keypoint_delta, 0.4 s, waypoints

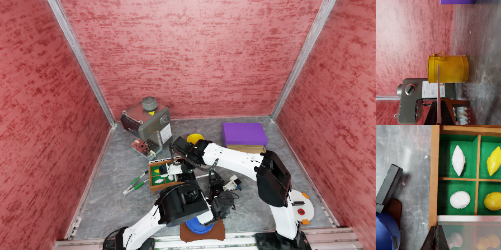R -51 698 340, -39 92 -6, -27 -5 96, 0. L 106 717 388, -14 0 99, 0 100 0, 3. Camera 803, -1 71 70, 100 2 0

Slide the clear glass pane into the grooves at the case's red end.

R506506498509503494509504494 L500500498506495500505504500
